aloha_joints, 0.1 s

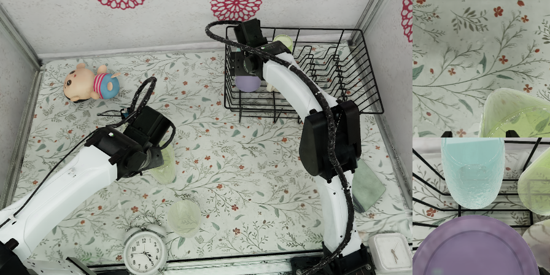R joints 18 133 119 -44 16 19, 572 -167 126, 62 -11 -78, -12 -99 4, 82. L joints -37 87 67 -54 -18 -47, 287 151 136, 40 9 -91, 21 -98 0, 39. Camera -40 -3 835, 47 -1 -88, -7 -100 -2
[-0.643, 1.523, 1.172, -0.945, -0.311, -0.826, 0.42, 0.307, 2.324, 2.085, -0.760, 0.287, 0.335, 0.87]

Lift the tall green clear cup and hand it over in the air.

[-0.634, 1.535, 1.173, -0.935, -0.304, -0.823, 0.43, 0.310, 2.283, 2.099, -0.744, 0.294, 0.333, 0.88]
